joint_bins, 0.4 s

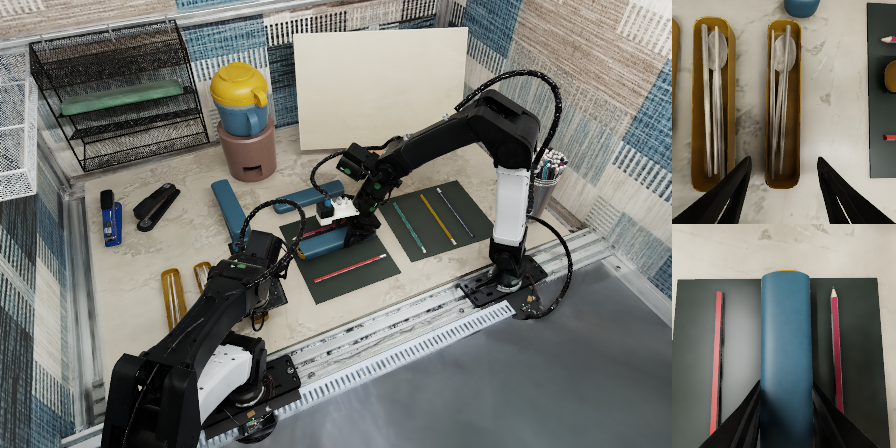R joints 39 102 58 -25 -22 -48, 254 -22 26, 1 51 -86, 100 -1 0, 45. L joints -39 41 21 -46 -14 -35, 156 230 43, 45 -6 -89, -3 -100 5, 68. Camera -382 294 851, 61 -28 -74, -42 -91 0

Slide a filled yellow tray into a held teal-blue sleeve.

129 131 129 127 129 128 12 128 128 128 128 128 128 187
